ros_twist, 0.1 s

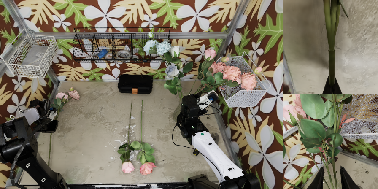R 364 -354 299, 77 -63 -12, -61 -64 -47, 30. L 328 463 27, 11 8 -99, 0 -100 -8, 1. Camera -97 -56 899, 62 -1 -78, -2 -100 0

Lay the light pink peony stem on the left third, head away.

right_twist: {linear: {x: 0.062, y: -0.079, z: -0.011}, angular: {x: -0.01, y: 0.02, z: -0.05}}
right_gripper: {position: 0.030}
left_twist: {linear: {x: 0.000, y: 0.000, z: 0.000}, angular: {x: 0.00, y: 0.00, z: 0.00}}
left_gripper: {position: 0.036}
